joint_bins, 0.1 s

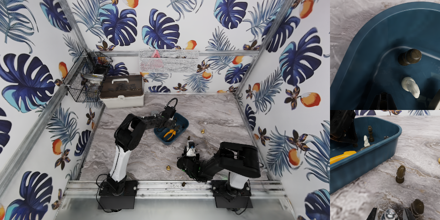R joints 72 101 20 32 62 45, 225 -92 45, 93 3 -36, 3 -100 0, 30. L joints -37 122 78 -13 -7 -10, 422 17 28, 50 -23 -84, -41 -91 1, 9. Camera -140 47 875, 63 1 -78, 0 -100 -1

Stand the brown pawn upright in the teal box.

128 129 128 130 128 128 82 128 128 127 128 128 128 0
